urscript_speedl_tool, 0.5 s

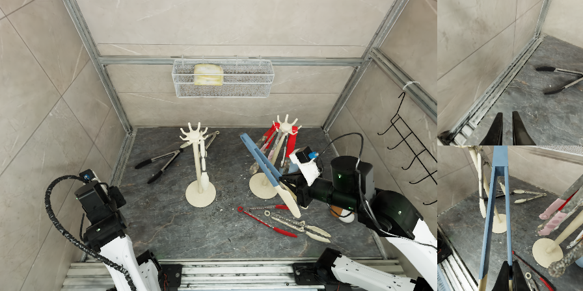R 199 525 310, -64 50 59, 71 9 69, 6. L -373 642 315, -49 57 66, 80 0 60, 11. Camera 886, 1 77 64, 100 -1 0

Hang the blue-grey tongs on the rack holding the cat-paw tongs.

speedl(in_tool([0.080, 0.223, -0.083, -0.61, 0.58, 0.10]), a=5) # right
rq_move(255) # right
speedl(in_tool([0.000, 0.000, 0.000, 0.00, 0.00, 0.00]), a=5) # left
rq_move(224) # left
